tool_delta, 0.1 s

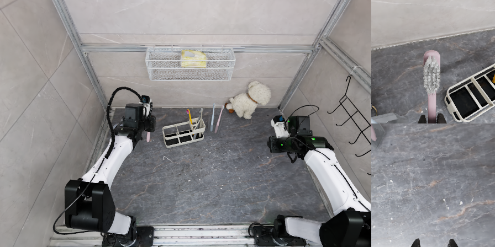R 391 675 451, -6 82 57, 100 0 10, 26. L -160 636 562, 14 56 81, 98 2 -19, 7. Camera 885, 1 77 64, 100 -1 0

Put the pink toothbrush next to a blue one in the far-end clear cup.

R500500500500500500501 L531476492497523503493
